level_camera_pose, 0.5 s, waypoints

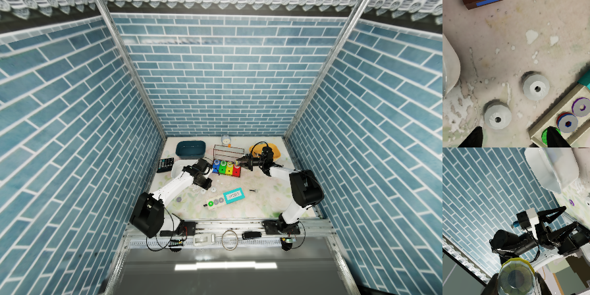R 113 691 443, -100 6 -1, 6 84 -54, 31. L -92 799 344, 23 96 17, 87 -13 -47, 57. Camera 891, 1 77 63, 100 -1 0
R528673361400506499506584446031 L477700336523596517587487453057

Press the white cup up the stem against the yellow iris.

R528673361400506499506584446020 L470706332505600503589497454058
